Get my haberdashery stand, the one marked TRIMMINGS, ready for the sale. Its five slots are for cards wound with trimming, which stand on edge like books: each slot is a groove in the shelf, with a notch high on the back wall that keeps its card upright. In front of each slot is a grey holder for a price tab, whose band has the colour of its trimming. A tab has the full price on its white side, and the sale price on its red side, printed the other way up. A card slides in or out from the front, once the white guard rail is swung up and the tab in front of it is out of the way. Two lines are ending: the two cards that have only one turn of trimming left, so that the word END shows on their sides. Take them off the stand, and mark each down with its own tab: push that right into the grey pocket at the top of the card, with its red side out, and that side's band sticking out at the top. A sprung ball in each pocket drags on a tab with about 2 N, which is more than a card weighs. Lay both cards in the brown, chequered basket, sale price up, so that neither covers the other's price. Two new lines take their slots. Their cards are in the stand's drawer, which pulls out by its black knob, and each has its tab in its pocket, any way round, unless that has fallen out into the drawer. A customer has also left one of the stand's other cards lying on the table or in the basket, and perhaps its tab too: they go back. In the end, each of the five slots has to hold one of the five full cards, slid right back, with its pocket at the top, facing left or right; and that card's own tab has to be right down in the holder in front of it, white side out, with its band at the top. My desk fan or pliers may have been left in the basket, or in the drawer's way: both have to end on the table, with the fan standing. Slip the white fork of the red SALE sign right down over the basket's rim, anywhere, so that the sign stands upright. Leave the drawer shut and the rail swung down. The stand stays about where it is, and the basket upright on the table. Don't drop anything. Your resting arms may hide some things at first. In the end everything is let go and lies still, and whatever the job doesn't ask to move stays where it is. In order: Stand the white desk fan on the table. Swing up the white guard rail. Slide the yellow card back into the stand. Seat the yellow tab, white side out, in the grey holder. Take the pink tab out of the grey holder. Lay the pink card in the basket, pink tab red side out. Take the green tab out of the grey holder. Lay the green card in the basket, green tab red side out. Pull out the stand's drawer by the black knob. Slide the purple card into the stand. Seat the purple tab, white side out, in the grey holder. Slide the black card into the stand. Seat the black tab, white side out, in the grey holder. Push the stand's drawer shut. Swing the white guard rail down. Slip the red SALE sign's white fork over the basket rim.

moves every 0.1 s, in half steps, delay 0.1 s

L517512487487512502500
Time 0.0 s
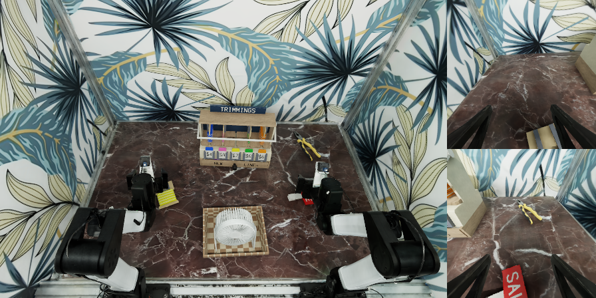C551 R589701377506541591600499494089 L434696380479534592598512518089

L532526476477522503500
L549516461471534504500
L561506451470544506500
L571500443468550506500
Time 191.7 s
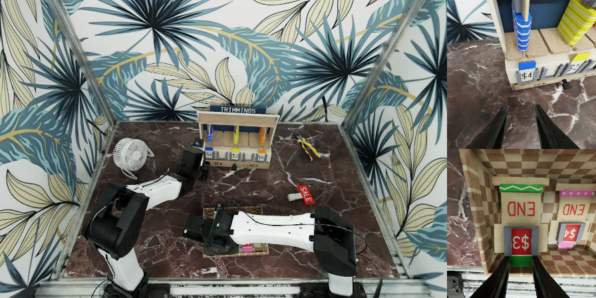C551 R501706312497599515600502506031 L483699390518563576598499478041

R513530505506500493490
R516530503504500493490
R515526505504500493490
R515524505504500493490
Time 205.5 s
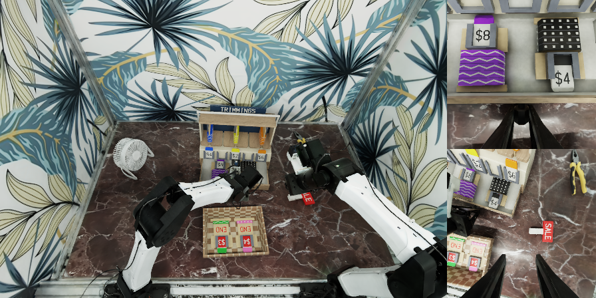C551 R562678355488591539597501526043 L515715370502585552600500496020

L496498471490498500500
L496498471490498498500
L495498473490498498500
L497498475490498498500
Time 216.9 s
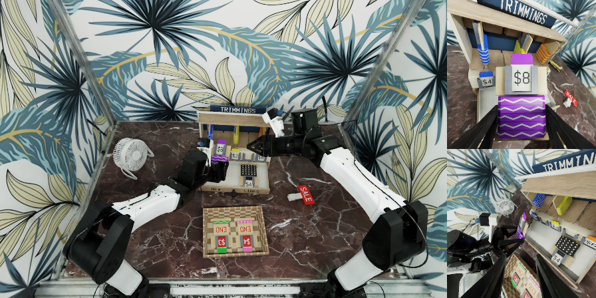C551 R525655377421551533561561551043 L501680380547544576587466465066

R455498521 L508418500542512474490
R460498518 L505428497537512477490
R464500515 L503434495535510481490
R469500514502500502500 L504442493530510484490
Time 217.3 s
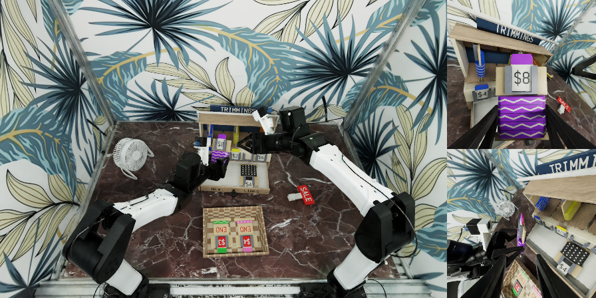C551 R518656380421551533561561550043 L501674382554528580582463457066

R475498511 L504452493525508489490
R478498508502500502479 L502464492520506492490
R479502502502498502479 L499476494518506493490
R477504501501498504488 L495488493513504495490
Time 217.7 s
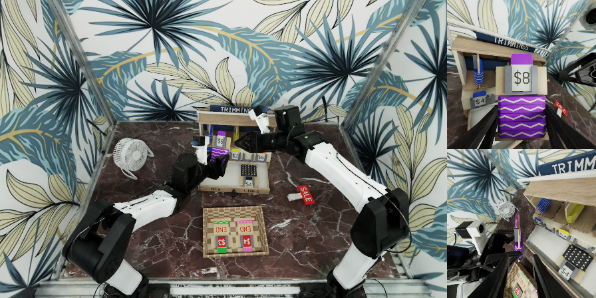C551 R516657381421552533561561551028 L501672382556522580581462454066

R475508503 L495494493511504496490
R477506501 L497494493511504496490
R482506500 L502490492511504496490
R488504500 L502486492511504496490
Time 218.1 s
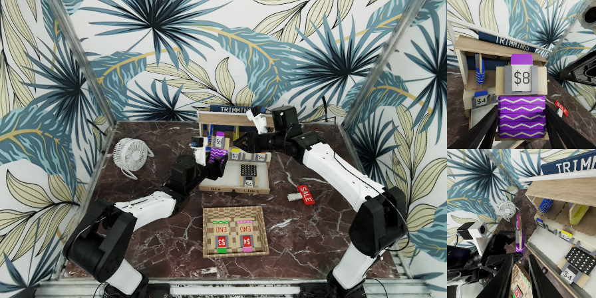C551 R514657381420551533560561552022 L500673382556521580580462454066

R490506500 L504484493511504496490
R490506500 L504484493511504496490
R492508500 L502486492509504496490
R494510499 L502486492509504498490
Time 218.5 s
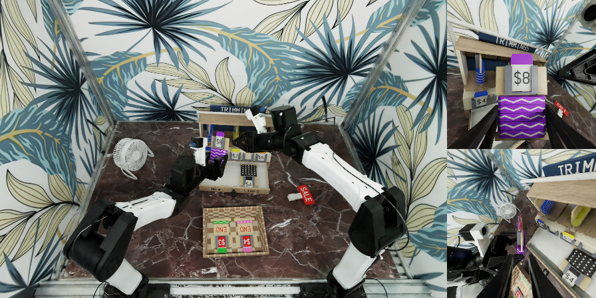C551 R513657381420550533560561552022 L500673382556520580580462453066

R498508498 L503486496507504497490
R500508498 L500486498506502499490
R500506498 L500490498
L498494500
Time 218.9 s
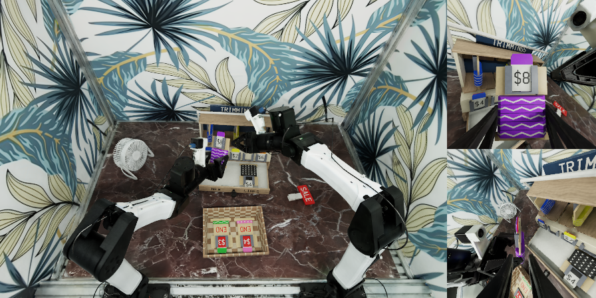C551 R513657381420550533560562552022 L501671381558516580579463451066

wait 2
R498502502
R493502505
R486506507
R480506508502500500500
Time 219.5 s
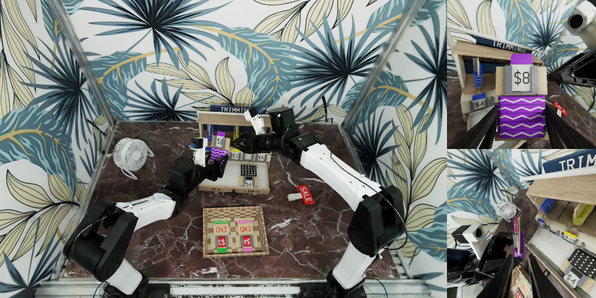C551 R512659381420551532560562551022 L501671381558516580579464450066

R484498507
R484492507506502501500
R486492509506502501500
R486496509
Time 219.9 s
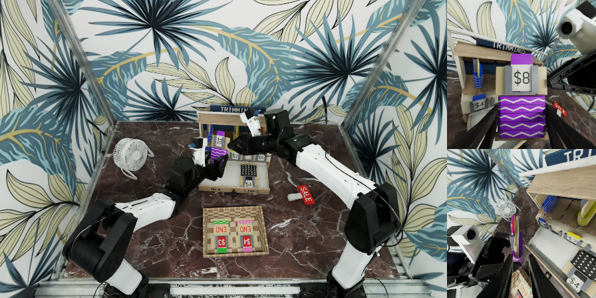C551 R509660381420551533560561551022 L501671381558516580579464450066

R488498508
R491498506
R491496504
R493496505
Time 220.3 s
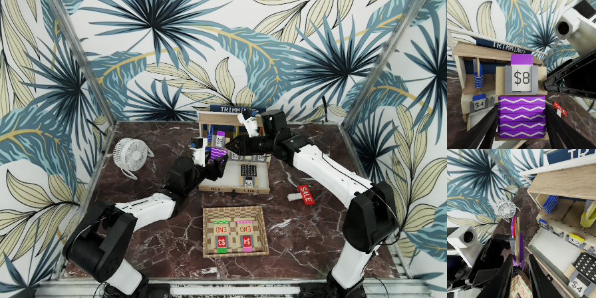C551 R508661382420551533560561552022 L501671381558516580579464450066

R495498503
R497500504
hold
hold
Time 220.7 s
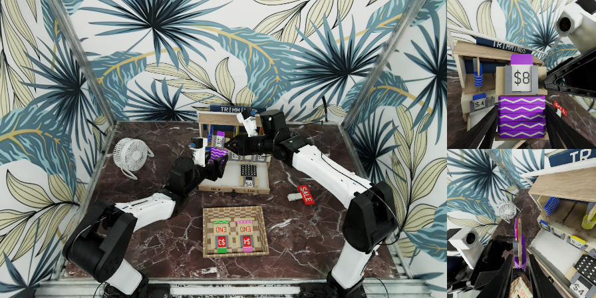C551 R507661382420550534560561552022 L501671381558516580579464451066

hold
R500500502500498500478
R500498502500498500478
R500496500500498500493
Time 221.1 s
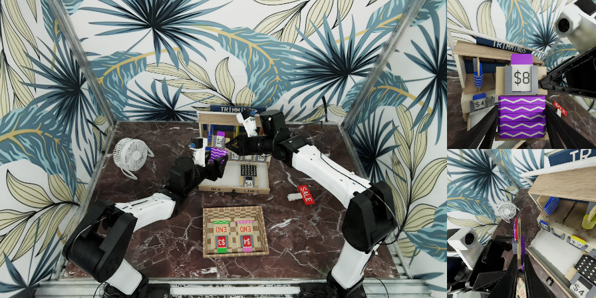C551 R507661382420550533560561552004 L501671381558517580579464451066

R502496502
R502496502
R502496502
R502496502
R504496501
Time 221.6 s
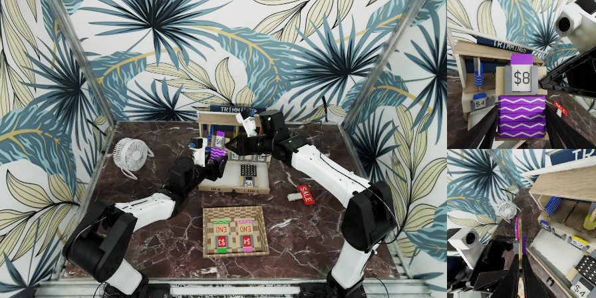C551 R507662382420550533559561552004 L500671381558517580579463451066

R502496500
hold
hold
hold
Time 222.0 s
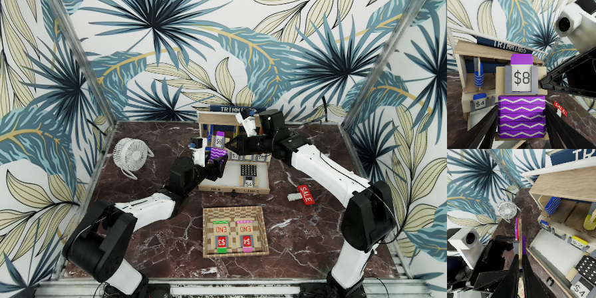C551 R507661382420550533559561552004 L500671381558517580579463451066

L502500498500500500523
L502500498500500500523
L502500498500500500516
R500494502
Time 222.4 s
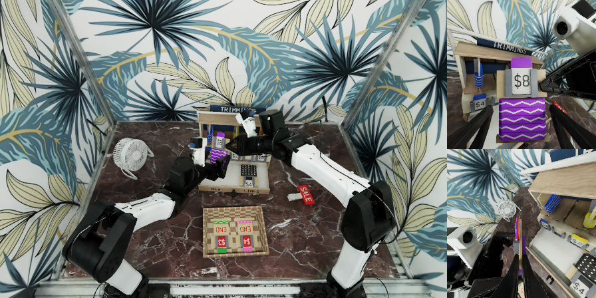C551 R507662382420551532560561552004 L500671381558516580579463451087

R499492504
R499492504
R498492502
R498492502
R507494514506500501497 L493502493
R515498526508500500497 L487500483
R517502534520502492497 L487502483
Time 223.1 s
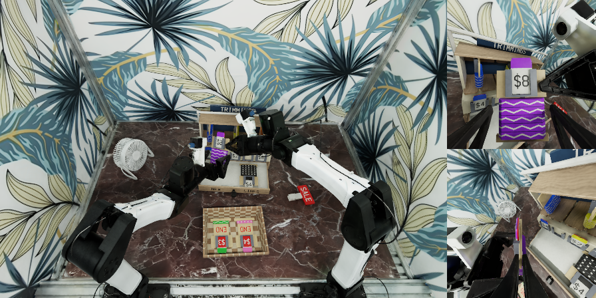C551 R507662382420551533560560553004 L500670380558515580579463450087

R519506539530504484497 L494504489
R510512531540504476497 L493504496492514509500
R507514524544504472497 L488504498487526514500
R505520517547504469497 L483482513486540520500
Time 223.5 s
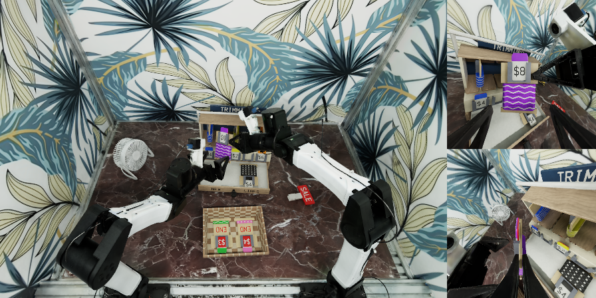C551 R510662388425551541565548559004 L499670379559516579578464449087

R502522509545504468497 L487462524488548518500
R503510505537504477497 L499472514489542514500
R505494505534504483497 L509498508487534514500
R505486503531504486497 L515528507483526513500
